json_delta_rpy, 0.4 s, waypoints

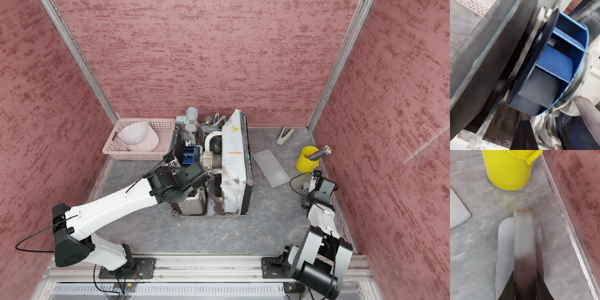R 273 -451 67, 58 -30 -75, -27 -95 17, 16. L 258 78 224, 65 7 -76, 40 -87 27, 0. Camera -121 -68 885, 62 0 -79, 0 -100 0

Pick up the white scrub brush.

{"right": {"position": {"x": 0.7, "y": 0.5, "z": 0.0}, "rotation": {"roll": 0.1, "pitch": 0.0, "yaw": -0.1}, "grip": 0.53}, "left": {"position": {"x": 0.0, "y": 0.4, "z": -0.8}, "rotation": {"roll": 0.2, "pitch": -0.1, "yaw": 0.1}}}
